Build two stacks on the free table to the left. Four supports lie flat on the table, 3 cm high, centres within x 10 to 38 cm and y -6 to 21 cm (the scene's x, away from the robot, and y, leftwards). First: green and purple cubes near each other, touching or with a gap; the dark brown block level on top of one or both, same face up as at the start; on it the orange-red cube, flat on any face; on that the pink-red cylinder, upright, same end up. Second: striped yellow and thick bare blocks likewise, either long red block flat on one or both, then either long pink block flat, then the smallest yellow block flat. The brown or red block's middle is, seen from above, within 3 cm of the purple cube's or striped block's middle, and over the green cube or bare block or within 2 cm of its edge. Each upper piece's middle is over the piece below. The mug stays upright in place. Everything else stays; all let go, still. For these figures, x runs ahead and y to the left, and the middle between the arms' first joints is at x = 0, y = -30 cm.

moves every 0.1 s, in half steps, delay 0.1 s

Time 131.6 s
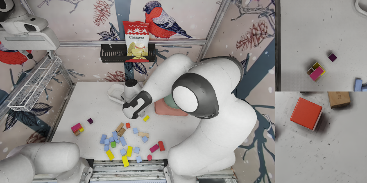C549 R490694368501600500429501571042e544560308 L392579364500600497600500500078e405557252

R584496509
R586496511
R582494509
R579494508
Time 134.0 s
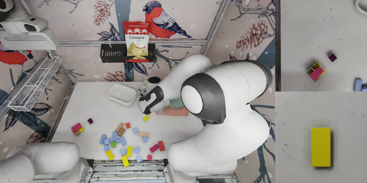C549 R518693373500600500429500570042e549557303 L392579364500600497600500500078e405557252

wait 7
R491518494
R483534488
R475560476500498500500
R465582467
R466580468
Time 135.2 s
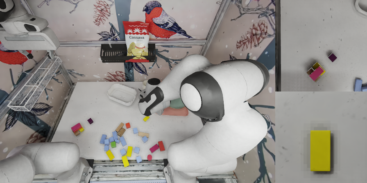C549 R515699371500600501428499569042e549559308 L392579364500600497600500500078e405557252

R470584473
R476578481
R482568489
R485560496
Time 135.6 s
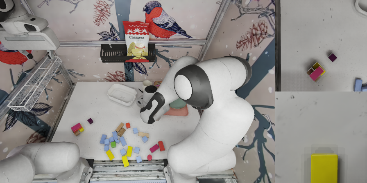C549 R513708367499600500428499569042e548563316 L392579364500600497600500500078e405557252

R487552502
R489546506
R489534506
R489524506
